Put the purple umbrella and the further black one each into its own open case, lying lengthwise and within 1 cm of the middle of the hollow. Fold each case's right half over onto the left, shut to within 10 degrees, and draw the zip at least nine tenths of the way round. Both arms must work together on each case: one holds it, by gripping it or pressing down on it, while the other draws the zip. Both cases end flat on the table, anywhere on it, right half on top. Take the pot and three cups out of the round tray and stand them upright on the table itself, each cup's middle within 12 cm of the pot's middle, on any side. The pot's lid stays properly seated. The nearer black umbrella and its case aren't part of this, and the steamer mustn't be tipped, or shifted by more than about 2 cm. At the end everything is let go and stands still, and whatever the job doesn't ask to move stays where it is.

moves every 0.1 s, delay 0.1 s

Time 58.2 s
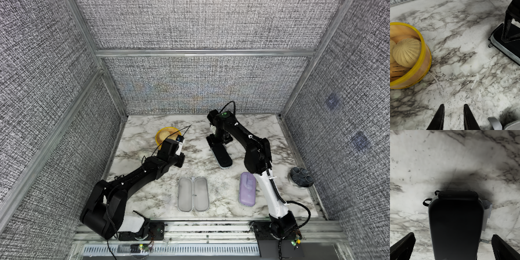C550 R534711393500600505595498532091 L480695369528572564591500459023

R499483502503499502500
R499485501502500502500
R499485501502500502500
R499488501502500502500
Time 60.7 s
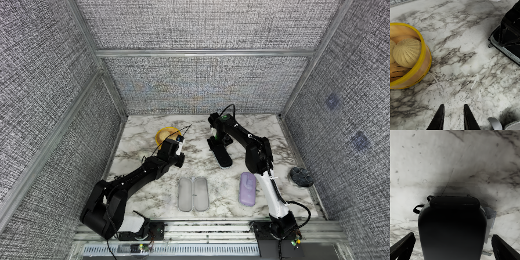C550 R535717393500600505595498532091 L480695369528572564591500459023

R497518504
R499518502
R500517500
R500516500
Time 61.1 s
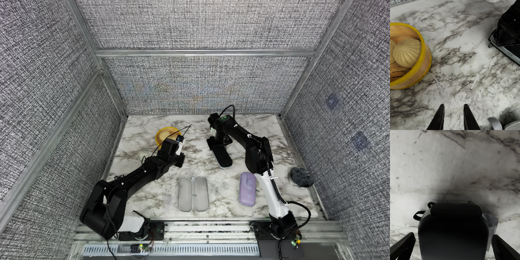C550 R534718395498600507595499533091 L480695369528572564591500459023

R500515499
R500514499
R500515499
R500514499498500499493
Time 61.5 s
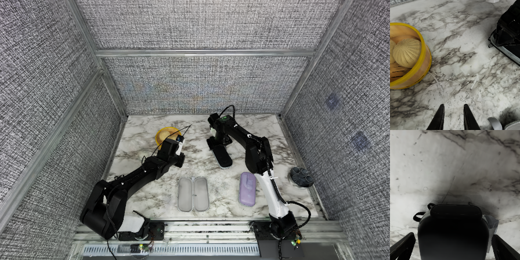C550 R534718395498600508594499533091 L480695369528572564591500459023

R501512498498500499493
R501507499498500500486
R500502499499500500486
R500500500500500500486
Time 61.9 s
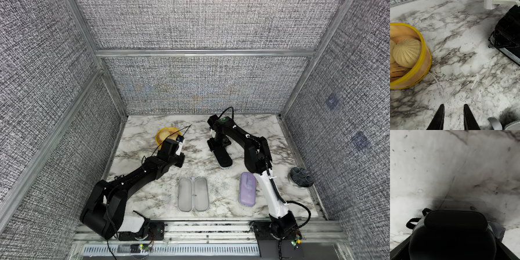C550 R534722394499600506594499533082 L480695369528572564591500459023

R500500500500500500493
R500500500500500500493
R500500500500500500493
hold
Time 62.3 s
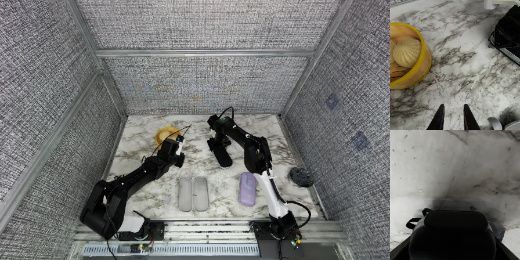C550 R534722394499600506594499533082 L480695369528572564591500459023

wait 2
R500487500
R500475500
R504475502500506500490
R508477503501512501490
R517483503500523500490
R523486504500532500490
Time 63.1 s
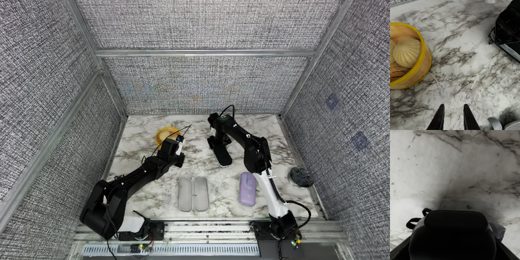C550 R535719396499600506596499528082 L480695369528572564591500459023

R525486504500538500490
R525486504501541500490
R524486501501543500490
R523485500501544500490
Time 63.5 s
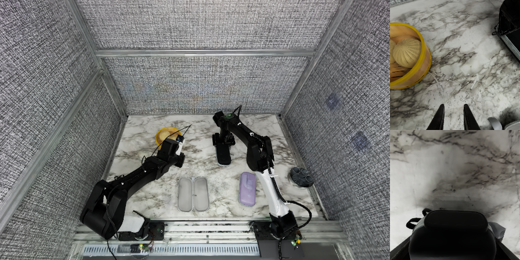C550 R542720398500600504600500494082 L480695369528572564591500459023

R521481501502544500490
R520477502504544500490
R519477500504545500490
R519476498504545499490
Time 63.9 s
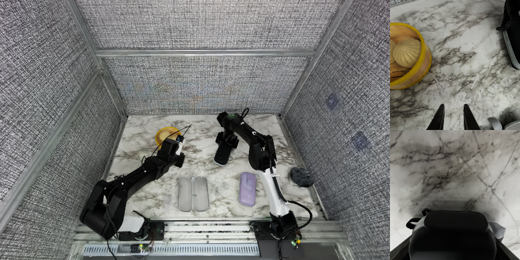C550 R548722398503600501589498455082 L480695369528572564591500459023

R517476497504545499490
R516476497504545499490
R514476496504545499490 L513502501500497500500
R512476496505545499490 L526503502500495500500
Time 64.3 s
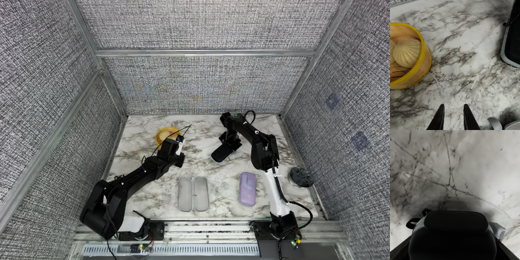C550 R552722397504600498563496423082 L480695369528572564591500459023

R509476496505545499490 L549505505500490500500
R507476496505545499490 L560505509501484499500
R504476498505539499490 L567504511502479499500
R503476498505533499490 L564504512502475499500
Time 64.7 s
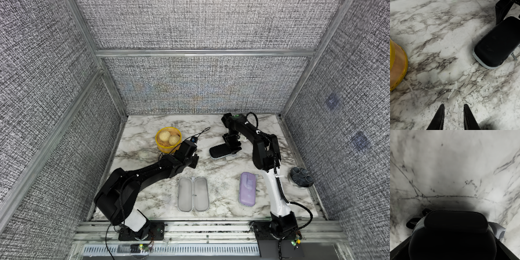C550 R554722395505600496527495404082 L500697369527573563592500460023

R503483499505523499490 L559507512502473499500
R503489500505514499490 L555512511500472501500
R502495501505508499490 L545531508499474503500
R502500503505505498490 L537546505499477504500
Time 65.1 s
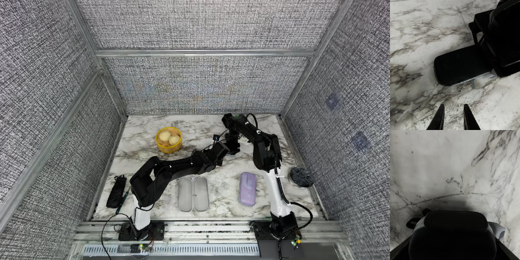C550 R554722394505600496507495400082 L529698373519570569597496476023

R502500503504504498490 L518553502498481506500
R502499503504503498490 L506549502498485506500
R503499503503503498490 L495528502500489505500
R503499503503503498490 L490510503501492503500
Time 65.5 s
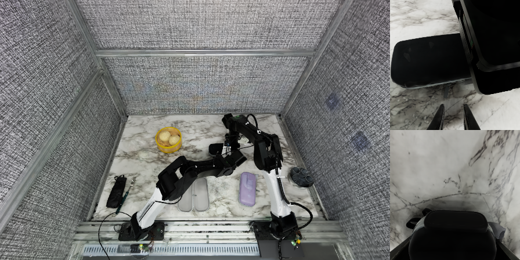C550 R554722394504600497505496400082 L542713373509572568599497489023

R503499503503503498490 L488501503502494503500
R503499503503503498490 L488501503501495504500
R503499503502502498490 L489501502501496504500
R502499503502501498490 L489501502501496504500
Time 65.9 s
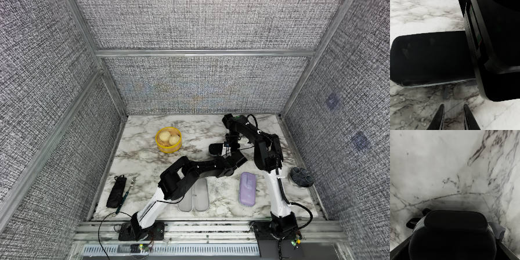C550 R554722393504600497504497400082 L542714373507572569600497493023

R502499503502501498490 L490503501500497504500
R502499503502500498490 L492503500500498503500
R503499502 L495503500
R503499502 L498502500
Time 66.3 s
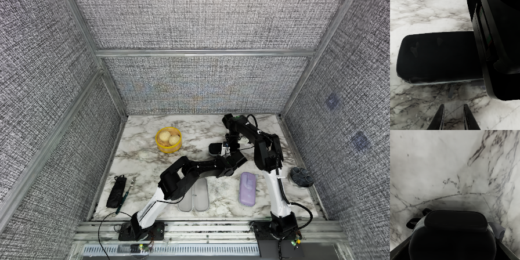C550 R555722394504600498502497400082 L540714373504571570600500495023

R502499502 L499502500
R502499501 L500502499
R502499501 L500502499
hold
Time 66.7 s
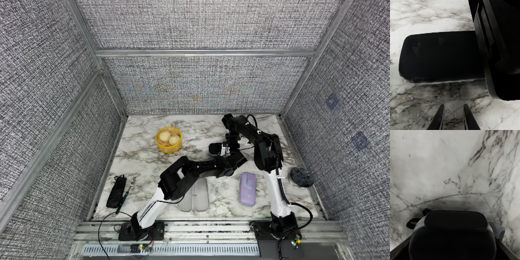C550 R555722394505600498503498400082 L539714373503571570600500495023

hold
hold
L500502500
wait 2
L500502499
L500505502
L500508505
L500513511
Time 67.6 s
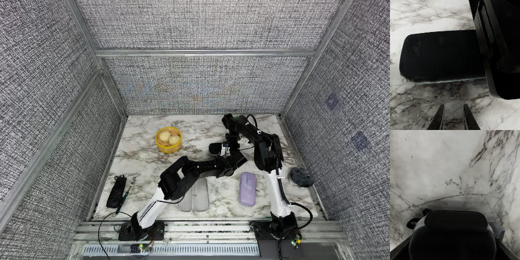C550 R555722394506600499503499400082 L539715373503571570600500495023

L500515516
L500512518
L502507518
L507498513501501497500
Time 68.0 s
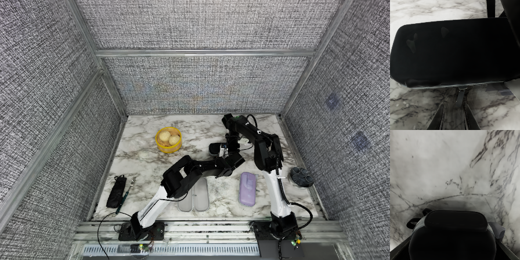C550 R555722394506600499503499400082 L537722376500572569600503497023

L509494509501502497500
L509493506501502497500
L507494504500502497500
L506495504500502498500
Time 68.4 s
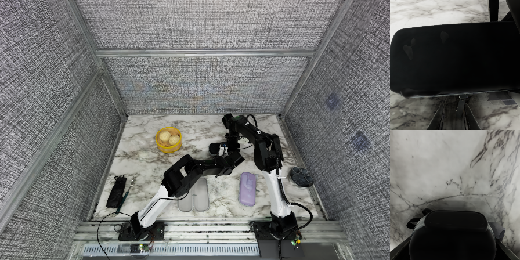C550 R555722394506600499503499400082 L538722378500572570600502497023

L506495504500502498500
L505496504500502498478
L503498503500501499478
L501499502500501499493
L498499502
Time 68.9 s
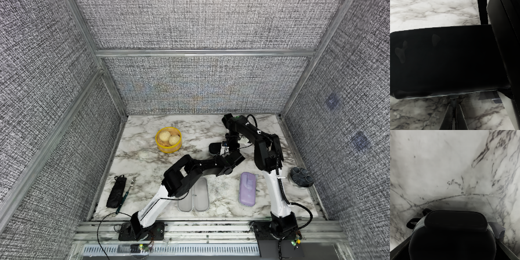C550 R555722395506600500503500400082 L540721378503572570600500495004

L498499502
L498499502
L498499501
L498499501
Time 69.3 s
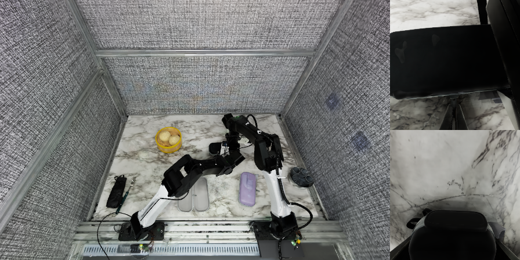C550 R555722395506600500503500400082 L540721378504572569600500494004

L498499501
L498499501
L498499501
L498499501
L498499501
L498499501
L498499501
L498499500
L498499500
L498499500
L498499500
R499492498 L498491500
R499484498 L498483500
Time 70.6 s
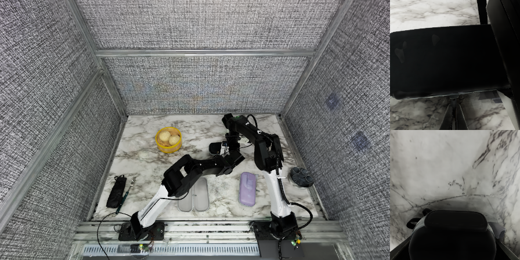C550 R555721395506600500503500400082 L540721379504572570600500494004

R499485498 L493484500500504501497
R499485498 L489485499500509501497
R499488498 L481487498500519501497
R499489499 L478489499501526501497
R500489502500494500490 L479489499502526501497
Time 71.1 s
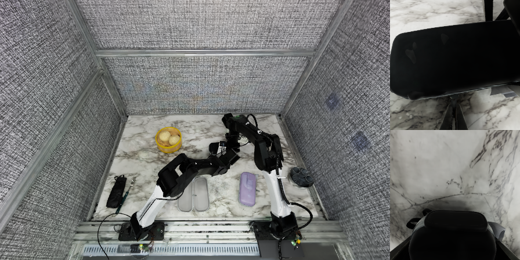C550 R555721394506600499503499400082 L535720378510572568599500485004

R501489505501488499490 L486490499502522500497
R502491507500478499490 L493492496502518499497
R502495507499471499490 L497495491501515499497
R499497506498465499490 L498496488500514499497
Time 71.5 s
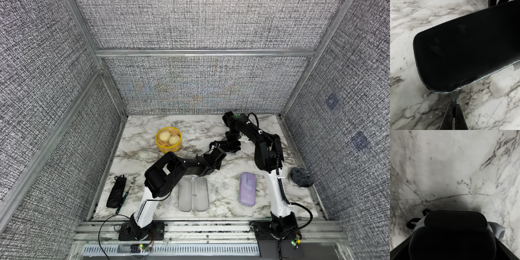C550 R556719397506600502512501401082 L526719377522571566595501467004

R496498505498463499490 L499496486500514500497
R494498505498462500490 L501495486500515500497
R493497506498462500490 L502494487500516500497
R493497507499462500490 L503494488501516500497
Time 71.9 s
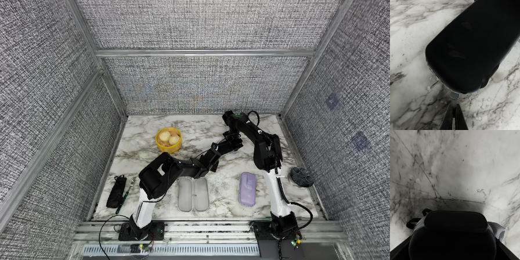C550 R555718399507600503544500410082 L524719374530572563590500457004

R493499508499462501490 L504495489501515500497
R494500508499463500490 L507495490500514500497
R495500509500463500490 L508495491500514500497
R494499508501463500490 L509495490500514500497
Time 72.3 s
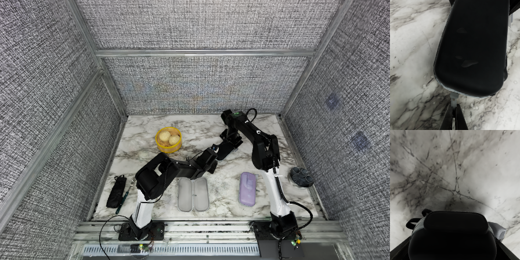C550 R553718400505600503572499430082 L524719372537571559584501446004

R492499507501462500490 L510495488500515500497
R490499507501462501490 L509494487500514500497
R489499508501462501490 L508495486500514500497
R490499506501461501490 L508495488499513499497
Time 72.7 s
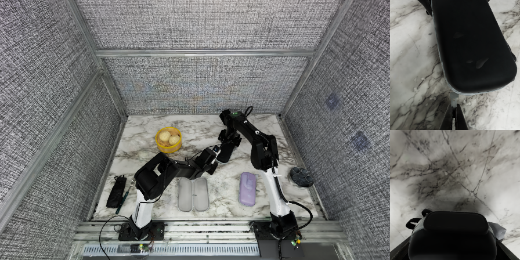C550 R551718400504600504591498458082 L525719370544571555577502436004

R491499506502461501490 L509495490499514499497
R492499505502460501490 L510495493499513499497
R493499504502460500490 L510496496499512499497
R495499502502459500490 L514496499498511500497
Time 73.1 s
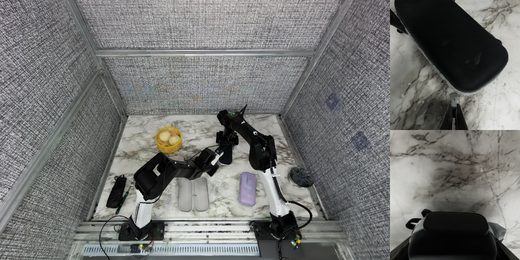C550 R546718399501600504599500489082 L528718367552571548567502426004

R497499502502458499490 L519497502498511500497
R499499499503458498490 L526498505499511500497
R500498499503458498490 L531498505499511500497
R502497500503466498490 L526497511500517500497
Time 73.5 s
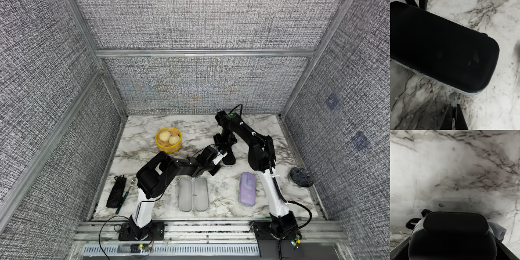C550 R543720397497600503597502522082 L533718367556572541559501419004

R502493503504474498490 L521494518501524499497
R503492503504484499490 L511494520502524499497
R503492503504491499490 L505493519502523499497
R502495501503494499490 L506496509502517499497
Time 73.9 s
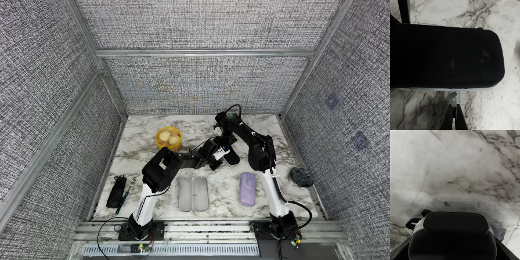C550 R543720397496600503590502544082 L536719373561573530545500411004

R502499502503496499490 L508501503502512498497
R502503501502496499490 L509504499502508498497
R502506502502497499490 L510507499502506498497
R501505503502497499490 L511507498502505499497
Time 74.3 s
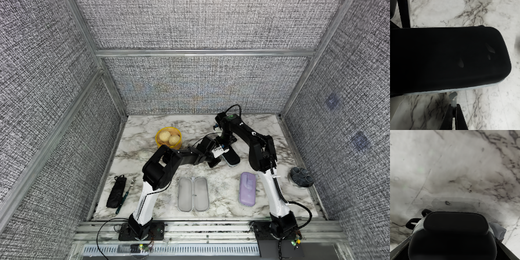C550 R543720397497600504589501546082 L536719375564572526538500407004

R501504503502497500490 L513506496502505499497
R500504503501497500490 L512505496501505500497
R499503503501497501490 L512505496501505500497
R499503503 L511505495501504500497
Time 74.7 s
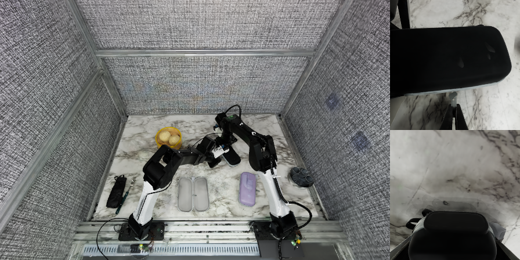C550 R543721397498600504589500546082 L536720376565572526537499407004

R499503503 L511504495501504500497
R499503503 L511505495501504500497
R499503502 L511504495501504500497
R499502502 L510504495501504500497
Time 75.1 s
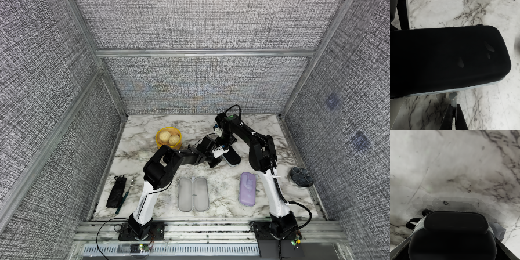C550 R544721397498600504588500548082 L537720376565571525537499407004

R499502501 L507503497501503500497
R498501501 L504503497
R497501500 L503502496
R497501500 L502502496
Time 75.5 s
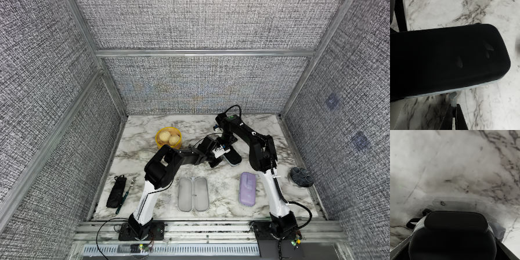C550 R544721397499600505587499549082 L538720376566571525536500407004

R497500500 L502502496
R497501500 L502502496
R498501500 L502502496
R498501500 L502502497
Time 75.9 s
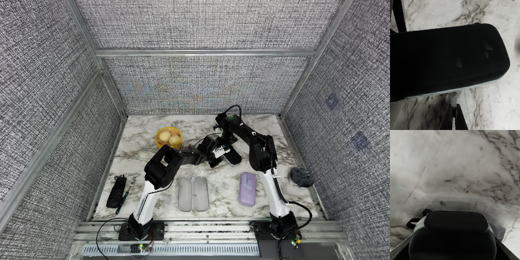C550 R544721397499600505587499549082 L538720376566571525535501406004

R497501500 L501502497
R497501500 L500502498
R497501500 L500502499
R497500500 L499502499
R497500500 L499502499
R497500500 L499502499
R497500500 L499502499
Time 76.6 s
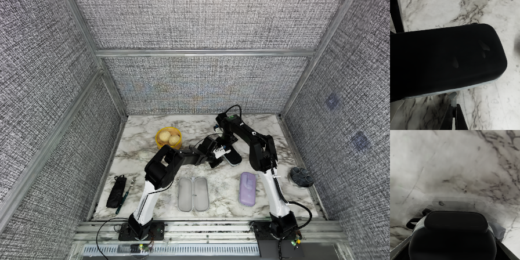C550 R545721397499600505587499548082 L539720376566571525535501406004

R497500499 L499502499
R497500499 L499502499
R497500499 L499502499
R498500500 L499502499
R498500500 L499502499499500501514
L499502499499500501507
R498500500
L499493503
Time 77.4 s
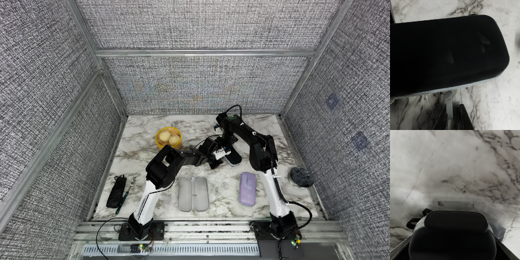C550 R545721398498600505588499548082 L539723374565572524534501406012

L499492504
L499492504
L499492503
R499500500500500499514 L500492502
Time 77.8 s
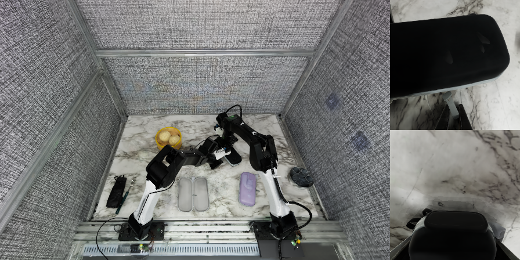C550 R545721398498600505588500547082 L539723374565572524534501406011

R499500500500500499511 L501492502
R500500500501500499509 L501492502
R504499500 L501492502
R505498500501500497500 L501493501
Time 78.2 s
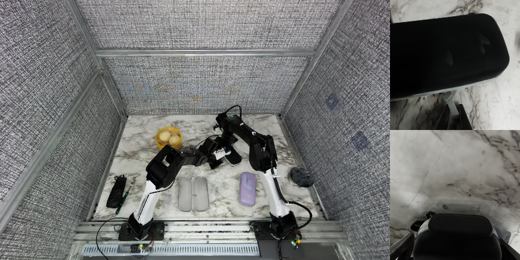C550 R543722398495600505588502547091 L539723374564573524534501406011

R506499499500500496500 L501493502
R506489499501500497500 L502493502
R505479500502500498500 L502493502
R504460500504500500500 L502494502
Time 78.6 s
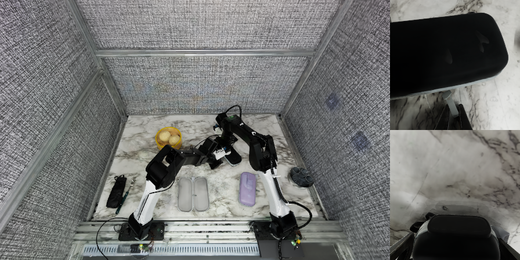C550 R543722398496600505588501547091 L538723374564573523534500406011

R503441502507500501500 L502495502
R507427505509499502500 L502498502
R511418506510499503500 L501499501
R535435508507499501500 L501499501
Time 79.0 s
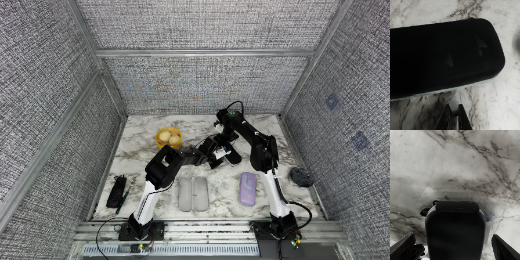C550 R543711399495600508588500547091 L539721374564573524534501406011

R558457507503498499500
R571481493505498501500
R569494481511497505500
R550498463520496511500
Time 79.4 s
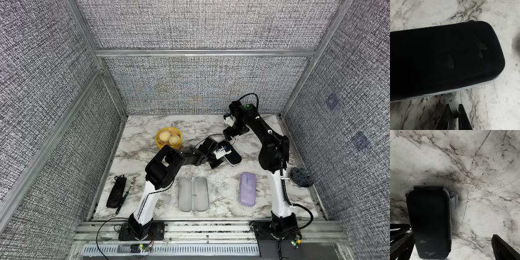C550 R560703398495599510589500545091 L539721375565572525534501406011

R529491471533494517500
R506491480538494518500
R494493487538495517500
R476494492533496514500
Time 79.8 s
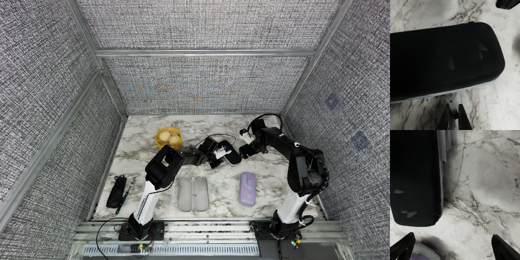C550 R573708376484596524589503546091 L539721375565572525534502406011

R465495492527496512500
R462491498522497510500
R467488501518499509500
R481486507514502507500
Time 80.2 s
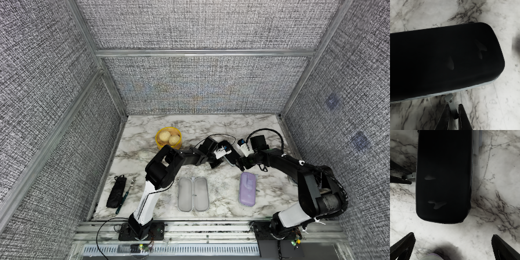C550 R565712368475588540586502551091 L539721375565572525534501406011

R491485510511503505500
R497485512509503503500
R500487510507502502500
R500489507506501502500
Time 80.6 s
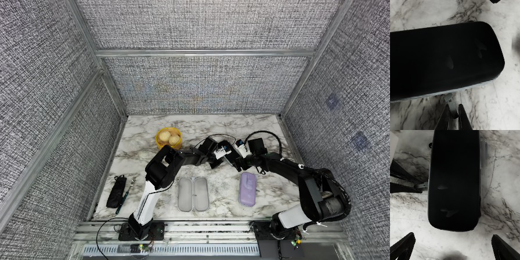C550 R561711368472585546587502550091 L539721375565572524534501406011

R500490506506501502500
R500491505505501501500
R500495504
R501498502
